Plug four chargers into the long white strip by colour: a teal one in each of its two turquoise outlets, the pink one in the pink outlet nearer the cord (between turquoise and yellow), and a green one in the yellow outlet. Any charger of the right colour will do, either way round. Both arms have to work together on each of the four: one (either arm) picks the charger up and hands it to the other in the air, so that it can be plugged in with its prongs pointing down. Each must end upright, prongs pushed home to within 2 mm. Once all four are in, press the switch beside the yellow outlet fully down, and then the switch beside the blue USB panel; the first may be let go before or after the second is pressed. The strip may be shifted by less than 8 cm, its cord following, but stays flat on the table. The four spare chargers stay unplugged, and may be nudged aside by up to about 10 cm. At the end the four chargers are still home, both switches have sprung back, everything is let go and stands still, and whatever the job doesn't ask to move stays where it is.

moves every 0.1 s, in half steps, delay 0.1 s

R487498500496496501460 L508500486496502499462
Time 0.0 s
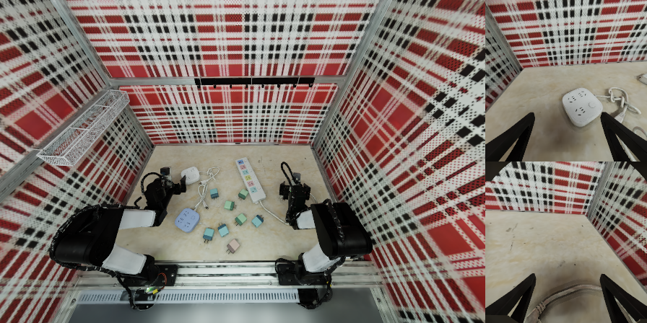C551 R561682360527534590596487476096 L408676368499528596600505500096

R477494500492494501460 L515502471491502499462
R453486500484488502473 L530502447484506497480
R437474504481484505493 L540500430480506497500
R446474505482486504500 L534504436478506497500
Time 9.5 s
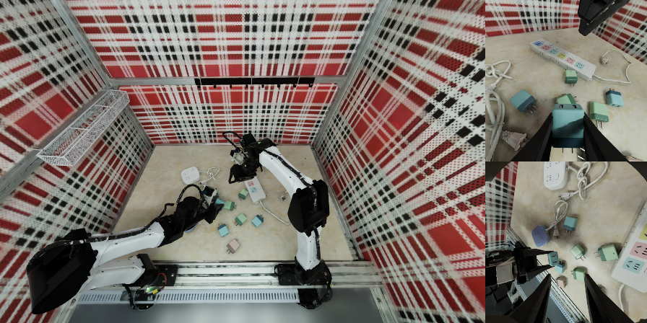C551 R483657347444583494572552545050 L470678331562547563576483438039

R490494465480490509500 L539420532533516473490
R493496470481492507500 L535424526528514477490
R494494472483494506500 L530426525526512478490
R493494475485494505500 L529426528526510478490
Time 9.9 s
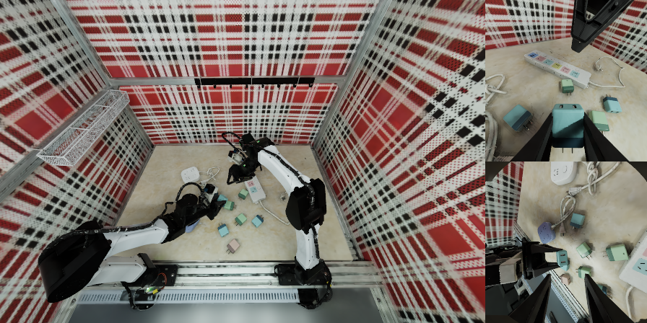C551 R481656346442581489570556545050 L472676334568540561571484432039

R495494474487494505500 L529430528525510480490
R493496475487494505500 L529428528525508480490
R493496475485494505500 L529424528525508480490
R496496478487494505500 L527424526525506480490
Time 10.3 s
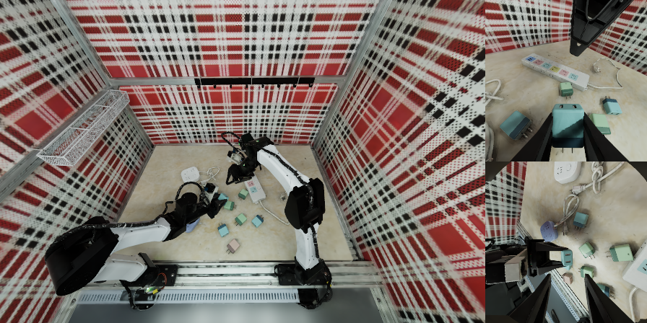C551 R480656345441579487568558544050 L474676335571537560569484429039

R499498479489496504500 L523426523523504481490
R501498478490496502500 L521430518519504482490
R501498480490496502500 L521432516518502485490
R501498480490496502500 L519436517518502485490
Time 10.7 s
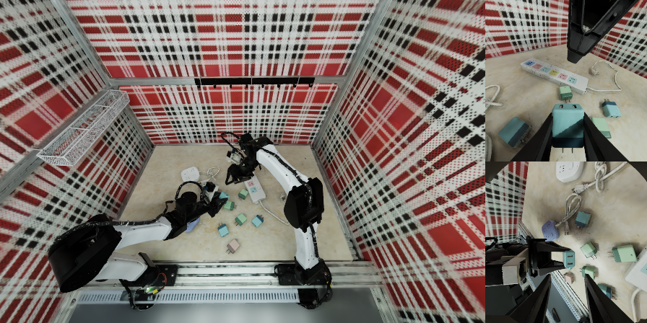C551 R480656345440579485567559544050 L474674336572535560568484428039

R501498485492498503500 L519436517518502485490
R500500489494498502500 L516442515516502486490
R500502494 L510460509511502490490
R501502496 L505480502505500496490
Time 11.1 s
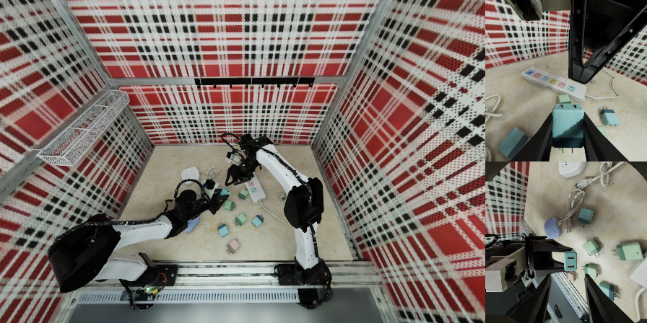C551 R480655343439577482566562543050 L477667338574526562566485426039

L500492500
hold
hold
hold
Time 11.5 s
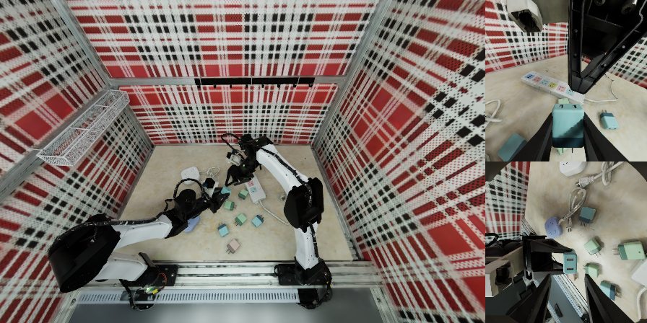C551 R480655343439577481566562543050 L477666338575525562566485426039

hold
hold
L500506500
L500504500
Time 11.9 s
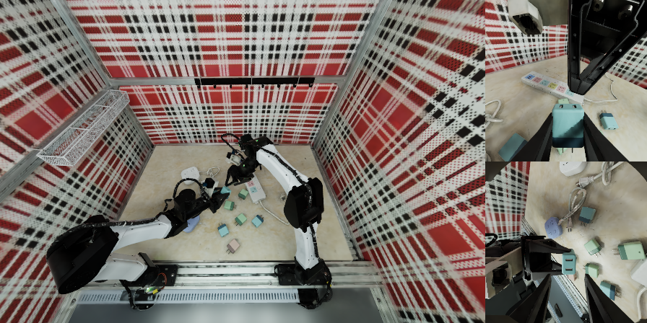C551 R480655343439577481566562543050 L477666338575525562566485426039

hold
hold
hold
hold
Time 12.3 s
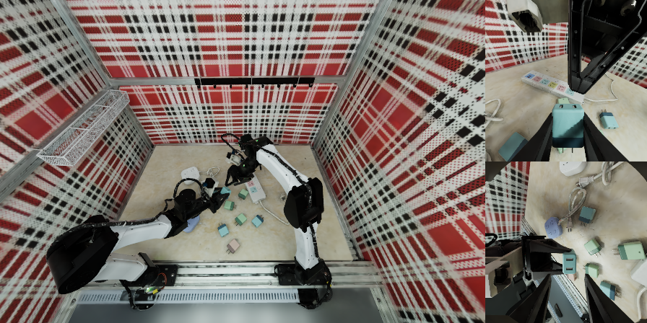C551 R480655343439577481566562543050 L477666338574526562566485426039

R492518496496502501500
R484532491494502502500
R474542486494502502500
R464536490
R462526495502504506500
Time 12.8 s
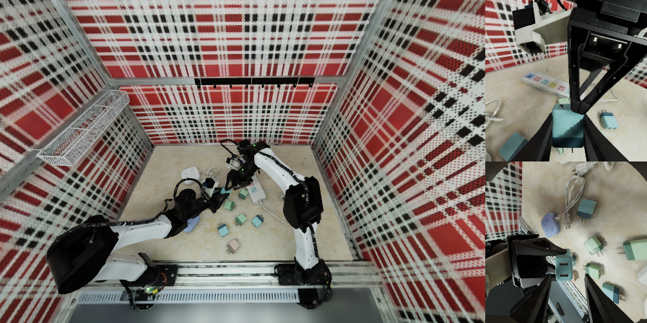C551 R478663339441577477567563540050 L477666338574526562566485427039

R467516502505504507500
R474506505505504507500
R480498503504504505500
R486494503504502505500
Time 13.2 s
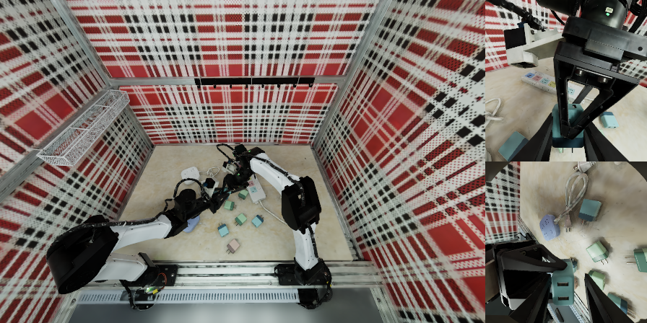C551 R474667339440577478566563540050 L477667338574527561566485426039

R492492501
R494490500
R496488499
R496488499
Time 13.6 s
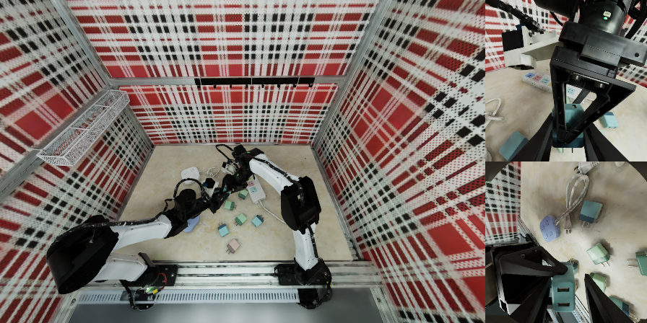C551 R473668339439577478566563540050 L477667338574527562566485427039

R497488499
R497488499501502502460
R497488499501502502460
R500490500500502500469
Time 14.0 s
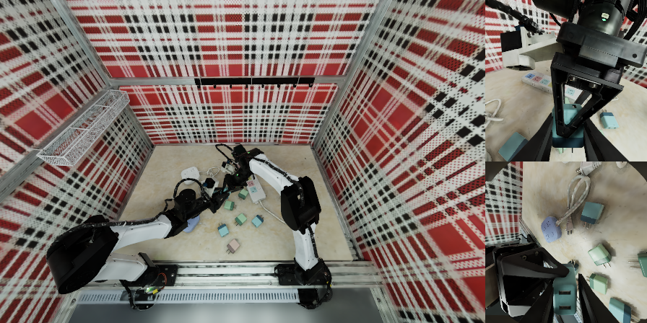C551 R472667339438576478565565540028 L477666338574526562566485426039

R505494502501502497474
R504494501501502497475
R503494503502502499475
R503494503 L500500500501500497520
R503494503 L500500500500500500520
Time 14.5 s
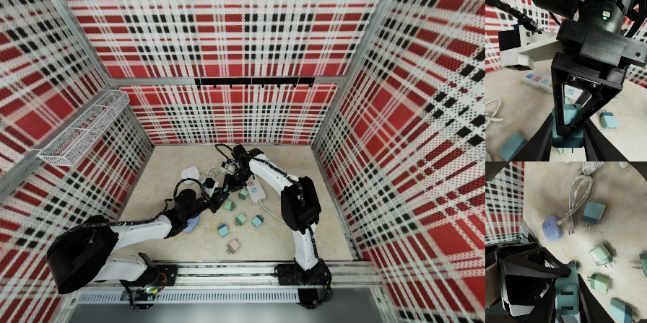C551 R472667339438576478565565540026 L477666338575526561566485426040

R503496503 L500502500500500500518
R501496502 L499512498
R501496502 L499514496
R500494500 L499514496
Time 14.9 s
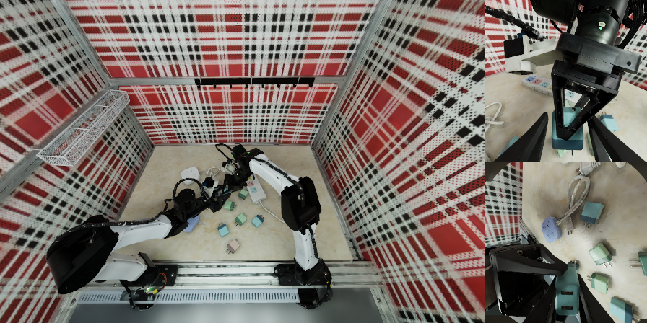C551 R473667339439576479566564539026 L477665338575523562566486426058

R518484508506500498490 L482510485
R533474516508502497490 L467504474
R550480526517506489490 L455504446492500507500
R564488541528512483490 L451508429487500511500
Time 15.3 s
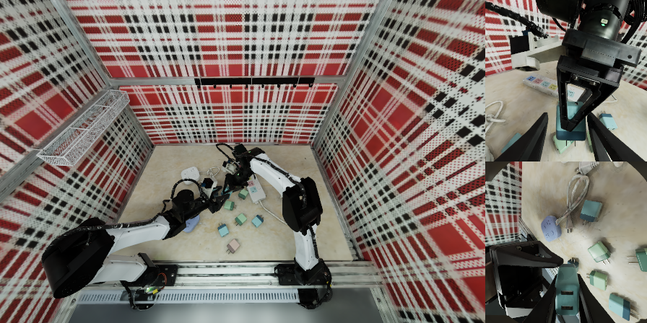C551 R476665340440578481568562539026 L474663336575523563566486426058

R565504544532516478490 L471528415478502523500
R564520541533516473490 L492554409469502532500
R546526539526514478490 L502572425467502533500
R546530545528516477490 L500578430464498536500
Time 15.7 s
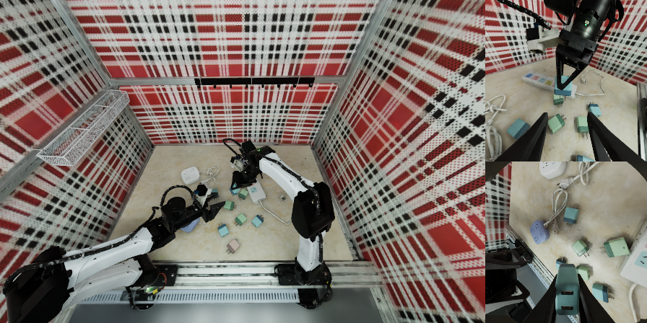C551 R484663343447584495575550542026 L473661324575529559564486425058

R550528550530518478490 L498564430467494538500
R544522546527516482490 L501542438473494531500
R546518551531518480490 L498536437473494531500
R548518557533518479490 L493546434472492534500
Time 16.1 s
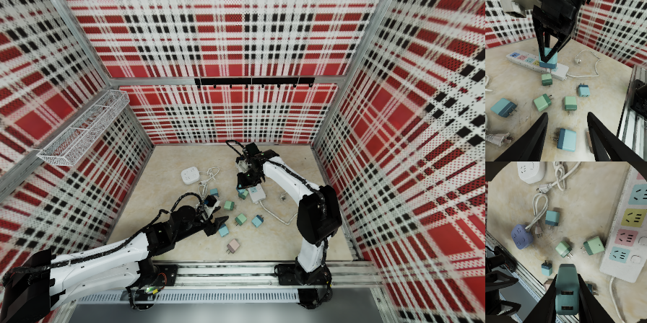C551 R492667347457590510583535543026 L475668312570549552565486426058

R543518548528516483490 L493544441475492530500
R549518552529518481490 L494546436474494533500
R550518556533520479490 L493548434473492536500
R544516550530518483490 L493544441476492532500
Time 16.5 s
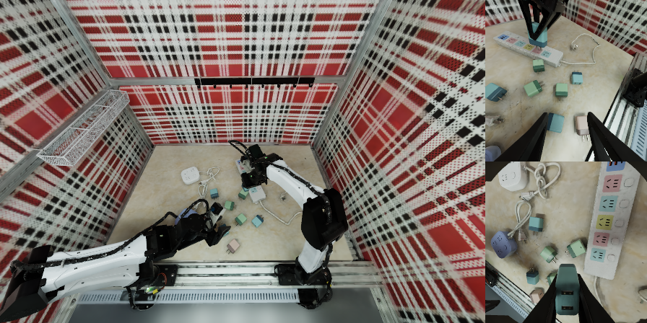C551 R498669351465591522588524541026 L478671302565561546566485426058

R544516552532518482490 L490544438474492535500
R543516553530516483490 L485544442476490534500
R542516551528516483490 L489542440478494534500
R532520548522514485490 L486542450481494530500
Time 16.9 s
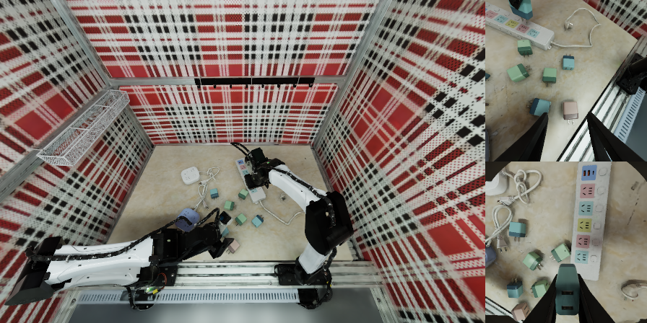C551 R504673355476591534593510536026 L481675290555575537567485428058

R524524542517510488490 L482542462483492530500
R516524537511508490490 L483538470486492526500
R514530531507506491490 L482532475489494523500
R511532526504506492490 L482526481492496520500
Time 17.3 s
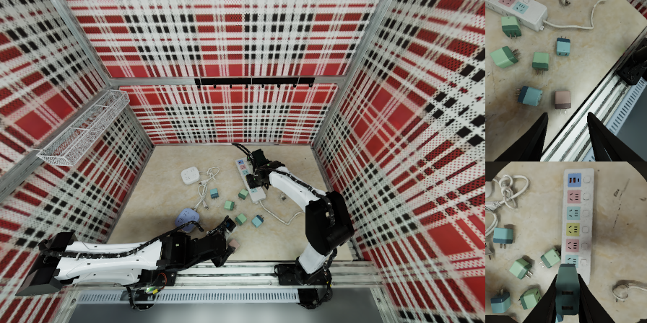C551 R507674358481589541594504534026 L481679284547582532570487430058

R510540522500504494490 L481526488495496517500
R509546518497504492490 L483528494497498516500
R506548517495504493490 L483530495497498516500
R506548517495504493490 L483532495497498516500
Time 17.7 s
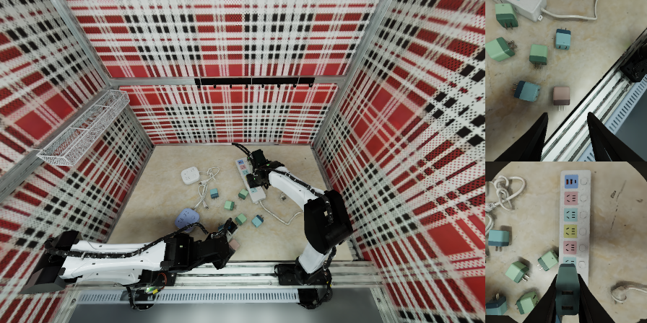C551 R507676359483590540594503533026 L481681283544585530571488431058

R505546515495502493490 L483528495497498516500
R504536516498502494490 L485522495498500511500
R504530516 L486516497500500511500
R504526518 L486512497499500509500
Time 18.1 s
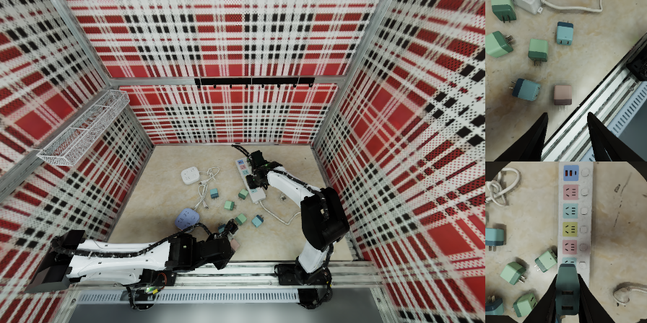C551 R507678359484591539594503533026 L480683283541586530572489431058

R504526516 L486512497499500509500
R504526516 L486512497499500509500
R504526516 L486512497499500509500
R505522513 L488512496499500509500
R503512509 L490510495498500507500
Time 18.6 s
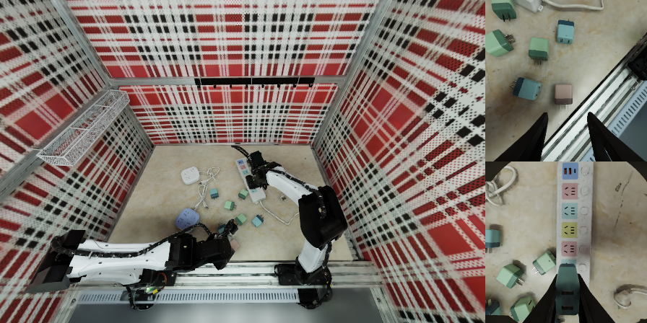C551 R507681360485591538595501532026 L479684283540587530572491431058

R504502505 L495504498
R501500502
hold
hold
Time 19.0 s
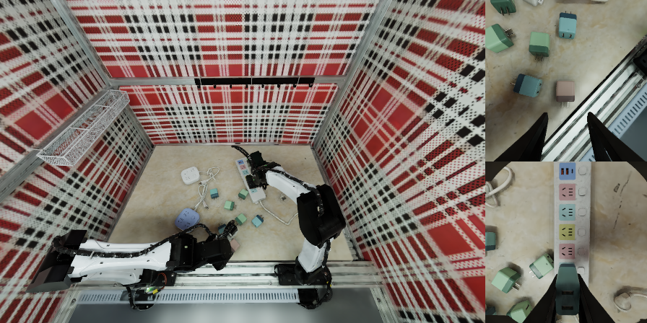C551 R508681361486591540595501532026 L478685283538588529572492431058

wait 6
R505504496
R509508495497502499490
R511510494
R508504497
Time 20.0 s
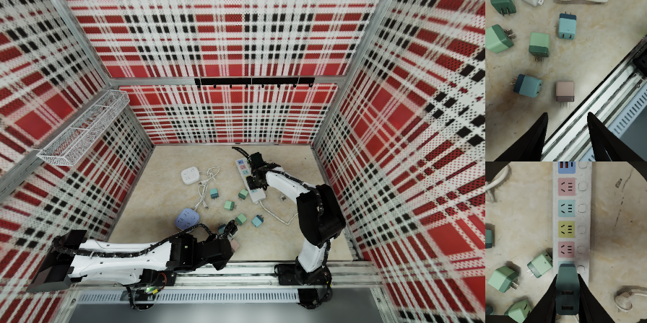C551 R509683360487591538595501532026 L478685283538588529572492431058

R508502497500502500490
R504498501
R501494504
R499492504
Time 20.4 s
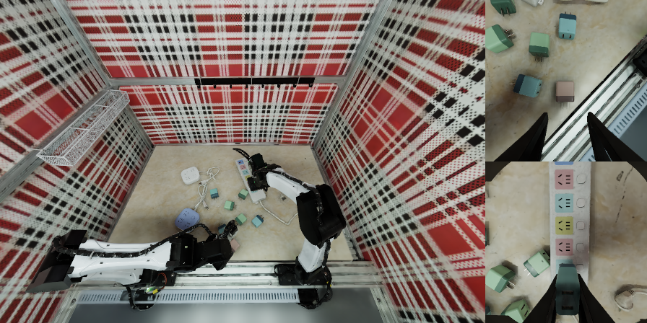C551 R510684359488592537595500531026 L478685283538588529572492431058

R499492504
R499492504
R499492504
R499492504
R499492503
R501492502
R501492502
R501494502
R499494503
R499494503
R498494501
R498494501
R498494501
R498494501
R498496501
hold
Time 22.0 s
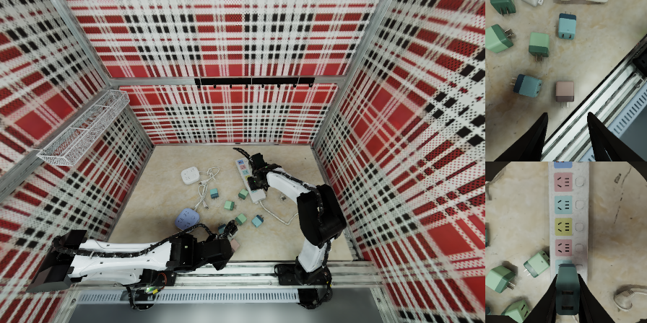C551 R510684360487592538595500531026 L479685283538588529572492431058

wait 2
R500506500497500499490
R500512500
R500518500495500498490
R499522498495500498490
R501528497492500496490
R501534497492500496490
R501534497492500496490
R501538497490500495490
R502542495490500495490
R502538495490500495490
R501532496490500497490
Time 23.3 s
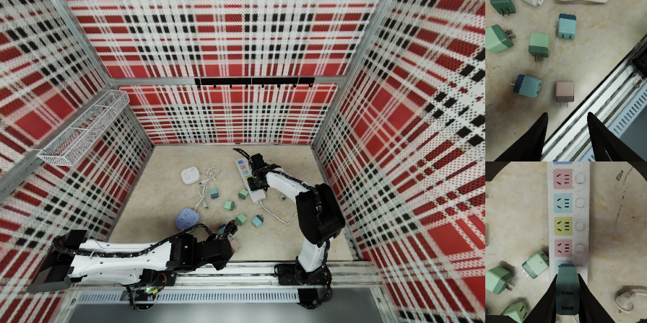C551 R510685360488592537595500531026 L479685283538588529572492431058

R501530496492500496490
R501530496492500496490
R501530496492500496490
R501530496492500496490
R501524496492500496490
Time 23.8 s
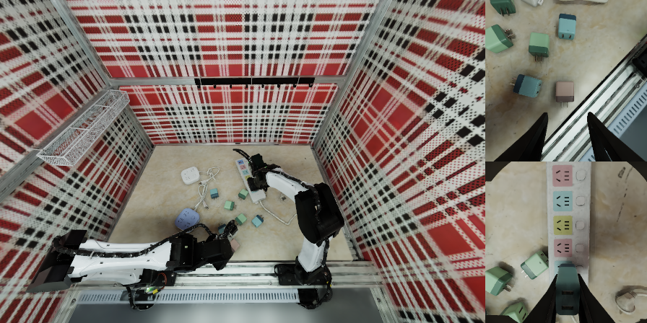C551 R510687360488593536595500531026 L479685283538588529572492431058

R502516495
R502508495
R502508495
R502508495
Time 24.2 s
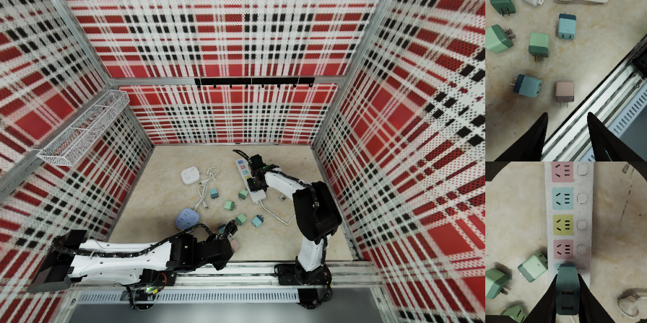C551 R510688360489593535595500531026 L479685283538588529572492431058

R502508495
R502506495
R502506495
R503506497
R502506495
R502506495
R502506495
R505512492 L513518512504500501500
R506520487493500498490 L526536525507502502500
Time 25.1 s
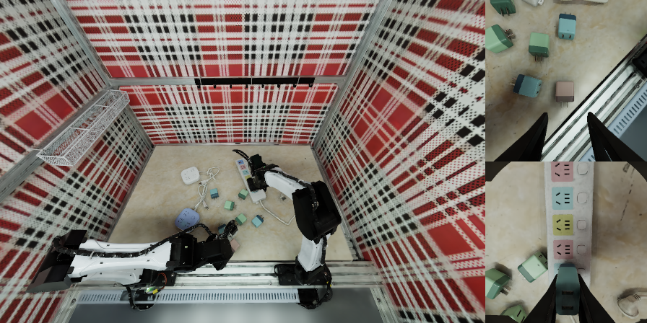C551 R510688360489593534595500531026 L479685283538588529572492431058

R510530479490500495490 L536550536510502505500
R511540472485500493490 L540552545512502504500
R515550465482500492490 L530542536510502505500
R518558457478500491490 L522532524508502504500
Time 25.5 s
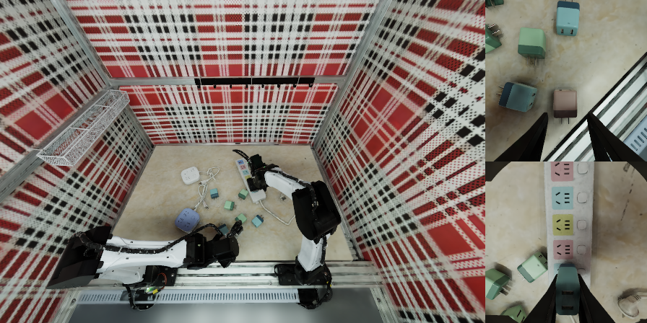C551 R510688360489593534595500531026 L483694286534589530572496431058

R519556459479500490490 L514526514506502504500
R500500500500500500490 L500500500500500500500
R500500500 L500500500
L498494501
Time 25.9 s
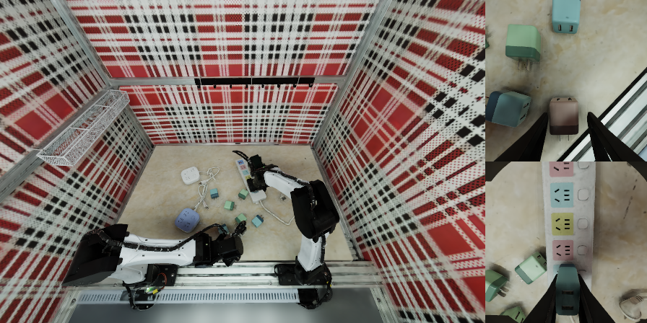C551 R510690360490594533595500531026 L485698287532590530571498430058

L498494501
L498494501
L498494501
R504504494 L498494501
R507510489497500499490 L498494501
R510522479492500496490 L498494501
R513532472487500494490 L498496501
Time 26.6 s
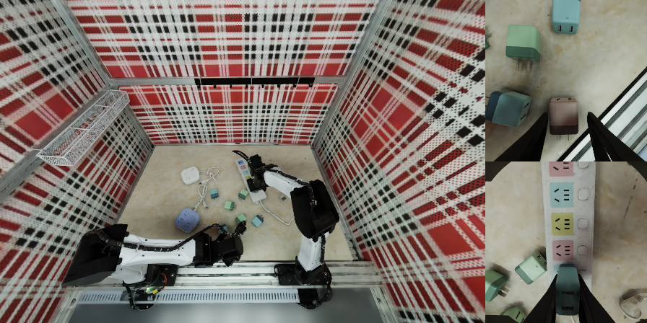C551 R510690360490594532595500530026 L485698287533589530571498430058

R516544462483500494490
R520556455479500490490
R520554456479500490490 L496504499
R518554457479500490490 L496504499
R520554456479500490490 L496504499
R520554456479500490490 L496504499
R514538469487500494490 L497504499
R508520482492500496490
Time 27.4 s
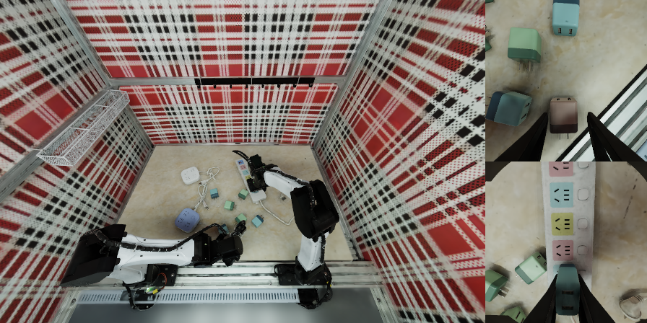C551 R510690360490594532595500530026 L485697287533589531571497430058

R505510490497500499490
R501498497503500501490
hold
R502500495
R504500494
R504502494
R502500495
R502500493
R502500493
R502500495
R502500495
R504500494
R502500495
R502500495
R502500493
R502500495 L499506504501500504500
R504502494 L500512506
R504500494 L500516506500502506500
R502500495 L501520508501502508500
R502500493 L500522511502500510500
R502502493 L502518512503502508500
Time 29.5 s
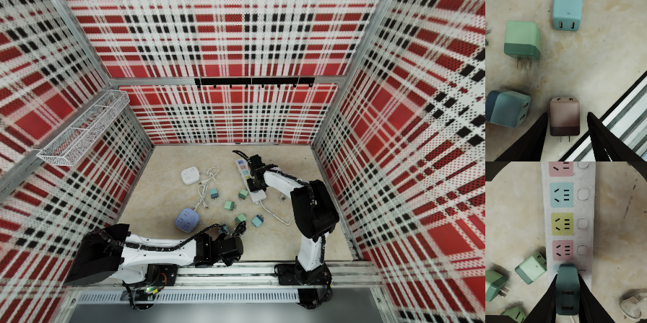C551 R510690360490594533595500530026 L484700287530590530572499430058

R502500495 L506510511
R502500495 L508500510
R502502495 L510496509
R502500495 L508498510
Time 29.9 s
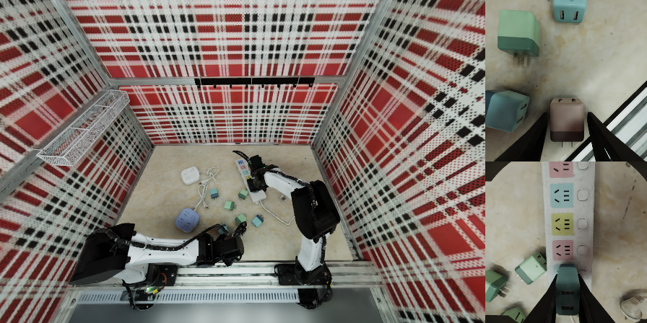C551 R510690360490594534595500530026 L484702287529591530572500430058

R502500495 L508498510
L508498510
L507496508
L506496506
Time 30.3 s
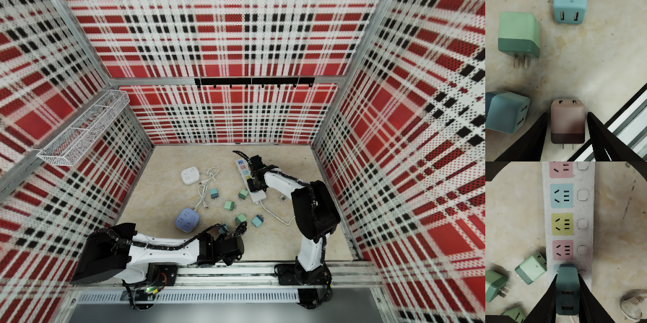C551 R510690360489593534595500530026 L484702288529591531571501430058

L503498503
hold
hold
hold
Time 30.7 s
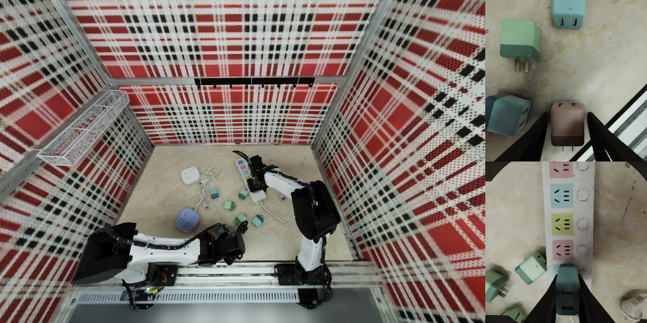C551 R510690360489593534595500530026 L485702289529591531571502430058

hold
R499500498500500500524 L499500498500498500460
R500500500500500500524 L500500500500498500460
R498476501508500504522 L500478500502498493461
R489438523521500510500 L502454499503500486462
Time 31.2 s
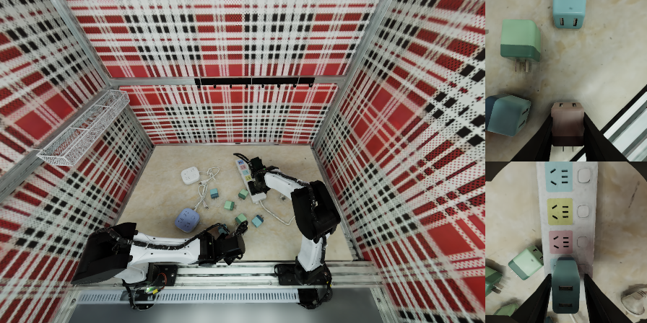C551 R512692356492595529595499530049 L484702289529590531571502430039

R481402535532500518500 L502422499506500476462
R478372538540500522500 L501394502510500469490
R458374524529496532500 L489400529517504464490
R438388506513492540500 L478420557521508465490
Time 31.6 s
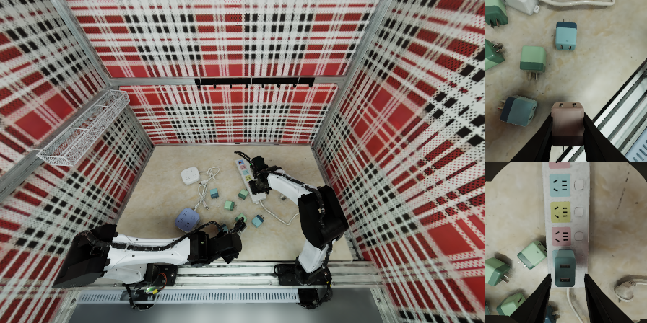C551 R512684355490593534595500530049 L487690290540585534571495430039

R426410495499490545500 L473448578524512468490
R418414492494490547500 L485454580527518469490
R420414495496490546500 L504454563524522468490
R419412493496490546500 L511448560526526465490
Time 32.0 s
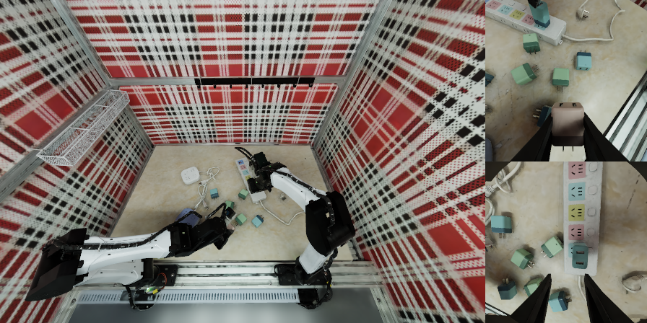C551 R507677350477593527594514531049 L480683303550575543571494430039

R418412492496488548500 L514442561529528462490
R421414493497490546500 L512442557527526463490
R420412491496488546500 L514436557529528462490
R418408492496488548500 L515432558532530459490
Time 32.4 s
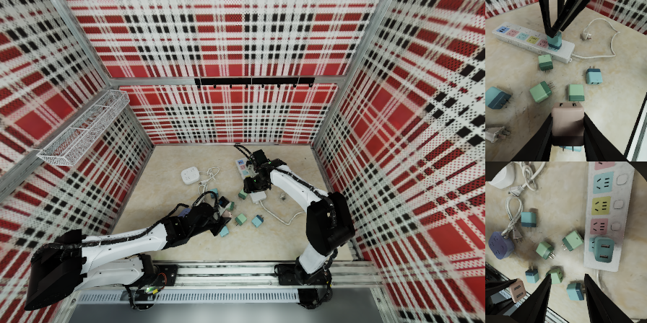C551 R500673345463591517590531531049 L478680316560564548566493426039

R421410495498488548500 L514436555531528461490
R425416493497490546500 L515444546530528466490
R430422496498490541500 L519448534527528469490
R434424501501492538500 L516450526524526472490
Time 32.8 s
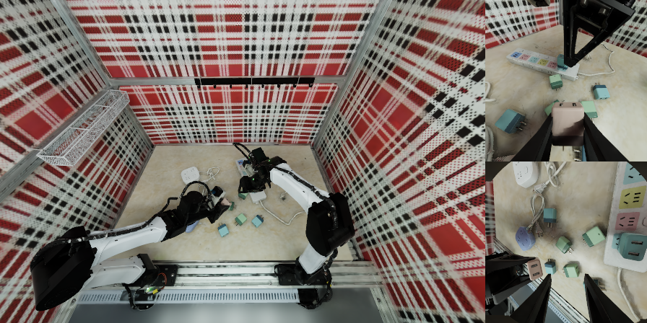C551 R494667341450586507584546530049 L476674328571550550561493421039

R440428505504492535500 L514454520523524475490
R449436512507494531500 L515460507518522479490
R454440515508494529500 L516464503517520481490
R455440516510494526500 L515464501515518482490
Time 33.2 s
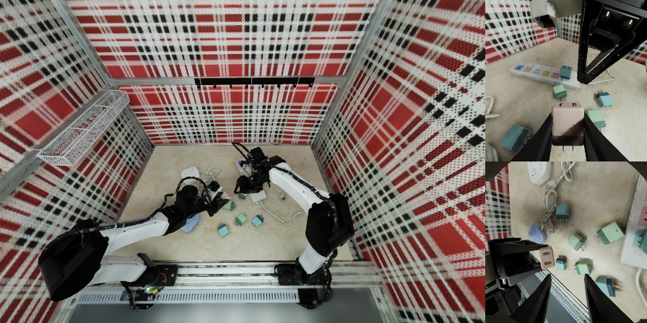C551 R490664338443582501579554528049 L476672333577541549556493418039

R456440518511494526500 L512466504515516484490
R456442518511494526500 L510466505513514484490
R460446519513494525500 L510466503514512486490
R460446519511494524500 L510466505513512484490
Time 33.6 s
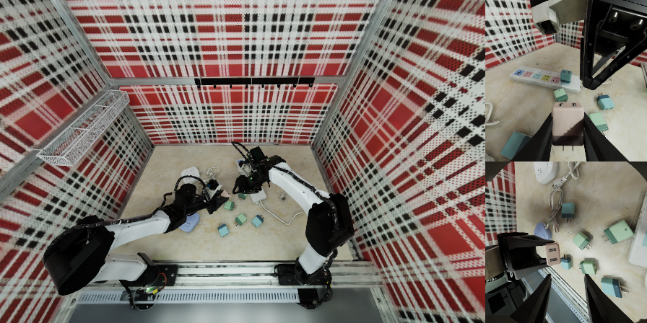C551 R488663337440580499577558527049 L476671335580537548554493416039

R460446519511494524500 L511464507513512484490
R461446521513494523500 L510468503512512487490
R463450522514494520500 L512466498513512489490
R466454523516496520500 L514464493513512489490
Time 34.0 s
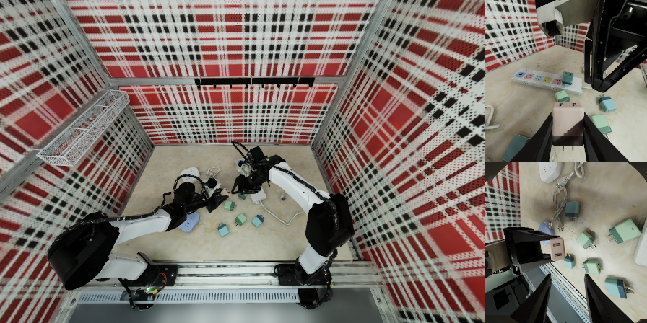C551 R487661336438578497575561526049 L476670337581534548553493415039

R468454524515496518500 L514466493511510490490
R469454526515496518500 L512470493509510490490
R469454526516496520500 L511472494510508492490
R472460523514496516500 L509474495508508493490
